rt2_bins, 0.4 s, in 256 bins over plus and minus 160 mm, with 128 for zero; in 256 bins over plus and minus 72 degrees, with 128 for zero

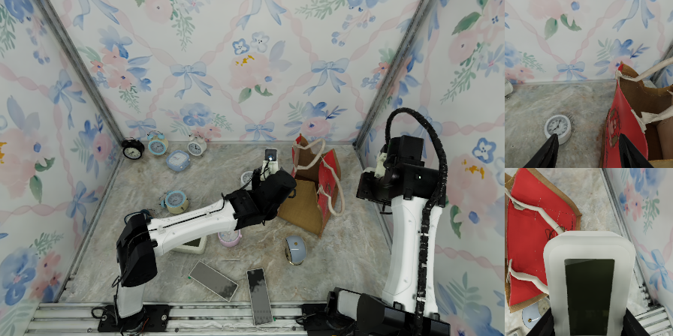R 257 -381 311, 47 -16 -87, -31 -95 1, 52. L 364 -113 275, 94 -14 -31, -13 -99 6, 54. Camera -115 -43 877, 63 -1 -78, -1 -100 1

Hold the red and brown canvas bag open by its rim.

0 128 130 128 128 128 129 151 138 57 117 143 108 109 104
